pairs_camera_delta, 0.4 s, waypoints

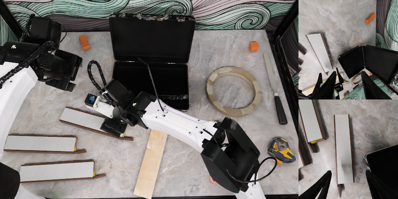R -130 65 819, -48 21 85, 32 -86 39, 77. L -225 -76 738, 15 5 99, 32 -95 0, 55. Camera 840, 0 -45 -89

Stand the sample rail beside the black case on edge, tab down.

R: position x=-25 y=+5 z=-2 rotation rx=+0.0 ry=-4.9 rz=-0.8 grip=+1 | L: rotation rx=+0.1 ry=+0.0 rz=+0.0 grip=-1
